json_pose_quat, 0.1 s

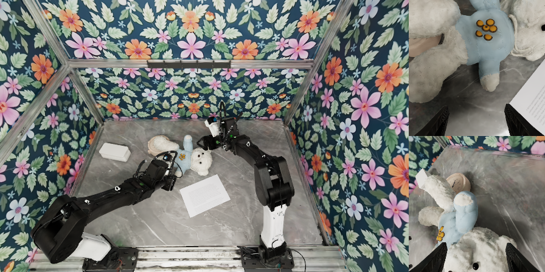R 478 -60 143, 41 69 -60, 56 -71 -44, 73. L 321 106 94, 63 -23 -74, -37 -93 -3, 69. Camera -99 -50 935, 61 -1 -79, -1 -100 1
{"right": {"position": [0.478, -0.060, 0.143], "rotation": [0.323, -0.870, -0.205, -0.310], "gripper": 0.073}, "left": {"position": [0.321, 0.106, 0.094], "rotation": [0.055, 0.916, -0.183, 0.353], "gripper": 0.069}}

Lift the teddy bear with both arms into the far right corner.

{"right": {"position": [0.479, -0.044, 0.142], "rotation": [0.344, -0.864, -0.227, -0.289], "gripper": 0.072}, "left": {"position": [0.322, 0.092, 0.095], "rotation": [0.070, 0.917, -0.191, 0.343]}}
